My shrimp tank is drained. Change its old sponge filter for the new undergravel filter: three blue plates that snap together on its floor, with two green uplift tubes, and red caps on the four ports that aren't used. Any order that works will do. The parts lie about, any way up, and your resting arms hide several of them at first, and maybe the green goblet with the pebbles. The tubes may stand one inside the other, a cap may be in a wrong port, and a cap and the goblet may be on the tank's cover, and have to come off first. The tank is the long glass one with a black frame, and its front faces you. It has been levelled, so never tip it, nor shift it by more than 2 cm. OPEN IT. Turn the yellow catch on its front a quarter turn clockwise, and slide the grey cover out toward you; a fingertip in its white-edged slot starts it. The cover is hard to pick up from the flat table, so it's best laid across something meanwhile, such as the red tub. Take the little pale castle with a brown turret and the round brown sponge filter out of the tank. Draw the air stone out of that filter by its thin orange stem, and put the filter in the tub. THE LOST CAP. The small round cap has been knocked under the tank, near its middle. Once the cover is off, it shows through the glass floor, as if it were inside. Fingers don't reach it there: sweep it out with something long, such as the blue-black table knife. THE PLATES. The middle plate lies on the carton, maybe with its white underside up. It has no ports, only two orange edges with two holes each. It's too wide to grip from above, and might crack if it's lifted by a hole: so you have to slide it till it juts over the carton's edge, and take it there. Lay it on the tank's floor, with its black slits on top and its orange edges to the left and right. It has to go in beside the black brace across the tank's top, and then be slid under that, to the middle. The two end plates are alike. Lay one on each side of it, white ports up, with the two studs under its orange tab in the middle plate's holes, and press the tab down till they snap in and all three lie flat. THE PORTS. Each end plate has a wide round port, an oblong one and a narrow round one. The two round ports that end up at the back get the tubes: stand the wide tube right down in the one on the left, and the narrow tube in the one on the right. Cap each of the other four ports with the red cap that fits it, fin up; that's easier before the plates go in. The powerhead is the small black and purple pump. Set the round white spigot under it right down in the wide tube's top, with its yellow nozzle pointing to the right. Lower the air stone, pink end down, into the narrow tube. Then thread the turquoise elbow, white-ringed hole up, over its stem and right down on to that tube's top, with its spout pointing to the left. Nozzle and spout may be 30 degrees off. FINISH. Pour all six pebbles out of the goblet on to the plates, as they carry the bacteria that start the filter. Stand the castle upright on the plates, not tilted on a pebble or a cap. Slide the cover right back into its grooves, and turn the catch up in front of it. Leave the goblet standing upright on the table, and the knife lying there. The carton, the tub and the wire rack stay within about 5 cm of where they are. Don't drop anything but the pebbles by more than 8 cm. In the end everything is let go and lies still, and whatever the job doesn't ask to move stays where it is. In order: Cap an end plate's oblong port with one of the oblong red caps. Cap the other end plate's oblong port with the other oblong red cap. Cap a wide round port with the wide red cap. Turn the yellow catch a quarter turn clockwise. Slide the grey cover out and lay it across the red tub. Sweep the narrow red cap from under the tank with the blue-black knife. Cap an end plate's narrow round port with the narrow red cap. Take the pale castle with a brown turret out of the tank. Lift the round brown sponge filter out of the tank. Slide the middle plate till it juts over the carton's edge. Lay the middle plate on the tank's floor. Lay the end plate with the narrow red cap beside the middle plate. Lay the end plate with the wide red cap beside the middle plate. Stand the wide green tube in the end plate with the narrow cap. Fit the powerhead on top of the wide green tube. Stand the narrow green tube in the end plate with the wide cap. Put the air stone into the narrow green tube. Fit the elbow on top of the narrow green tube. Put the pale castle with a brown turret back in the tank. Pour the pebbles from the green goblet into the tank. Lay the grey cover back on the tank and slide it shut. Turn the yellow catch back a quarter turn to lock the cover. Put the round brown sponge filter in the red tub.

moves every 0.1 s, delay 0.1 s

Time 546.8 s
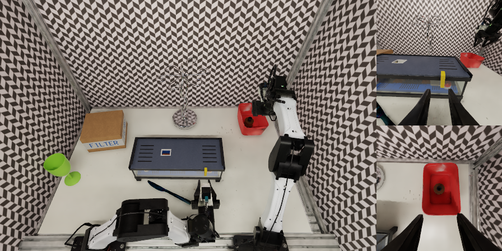C550 R586678420497586551600500505062 L514686335497501600600496503030

R500504501
R500503501
R500501502
R500501502
R500501502
R500501502
R500501502
R501501502
R501501502
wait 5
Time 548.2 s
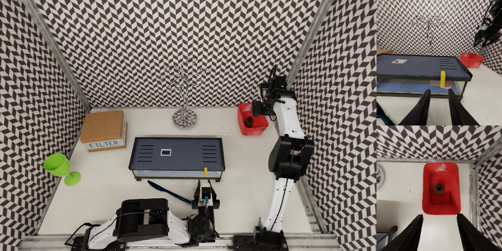C550 R586678420497586551600501505062 L514686335497501600600496503030

R500503501
R500503500
R500503500
R500503500
R500503500
hold
